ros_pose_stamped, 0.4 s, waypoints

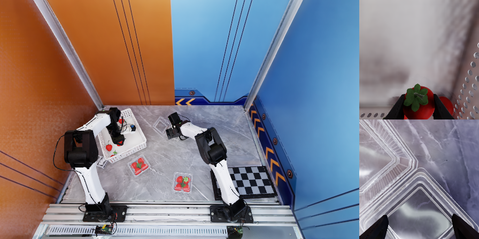R 486 -23 17, 46 19 -87, 38 -93 0, 86. L 382 316 69, -1 0 -100, -86 -51 1, 36. Camera -132 -66 892, 65 1 -76, 1 -100 -1
right_pose: {position: {x: 0.4856, y: -0.0233, z: 0.0169}, orientation: {x: -0.948, y: -0.186, z: -0.254, w: 0.049}}
right_gripper: {position: 0.0861}
left_pose: {position: {x: 0.3816, y: 0.3156, z: 0.0685}, orientation: {x: 0.870, y: -0.493, z: -0.007, w: 0.002}}
left_gripper: {position: 0.0364}

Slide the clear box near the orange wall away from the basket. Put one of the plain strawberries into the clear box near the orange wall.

right_pose: {position: {x: 0.4565, y: -0.0423, z: 0.0183}, orientation: {x: -0.941, y: -0.284, z: -0.176, w: 0.051}}
right_gripper: {position: 0.0862}
left_pose: {position: {x: 0.3754, y: 0.3149, z: 0.1464}, orientation: {x: 0.869, y: -0.494, z: 0.000, w: 0.002}}
left_gripper: {position: 0.0328}
